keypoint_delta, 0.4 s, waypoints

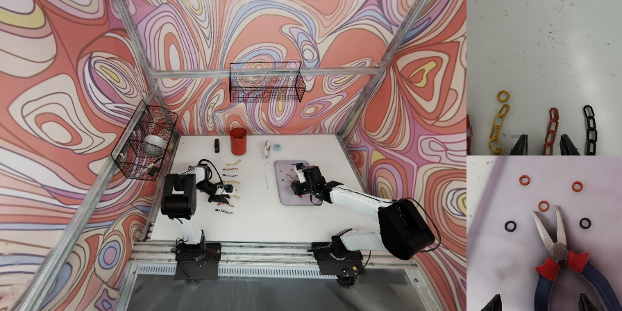R 305 823 454, -15 81 57, 97 1 25, 59. L -62 835 386, 69 71 -17, -23 -1 -97, 27. Camera 880, -3 78 63, 100 4 0

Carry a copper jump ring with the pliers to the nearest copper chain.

R527491508455503467508500517 L498513493496500490502500498
